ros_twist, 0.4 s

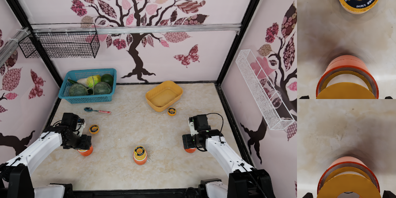R 248 -282 70, 37 3 -93, 8 -100 0, 76. L 247 289 73, 24 -1 -97, -5 -100 0, 75. Camera -131 -61 875, 64 0 -76, -2 -100 -2

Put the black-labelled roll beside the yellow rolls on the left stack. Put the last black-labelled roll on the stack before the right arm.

right_twist: {linear: {x: 0.008, y: 0.004, z: 0.060}, angular: {x: 0.02, y: 0.00, z: 0.04}}
right_gripper: {position: 0.077}
left_twist: {linear: {x: 0.002, y: 0.001, z: 0.028}, angular: {x: 0.00, y: 0.00, z: -0.02}}
left_gripper: {position: 0.077}
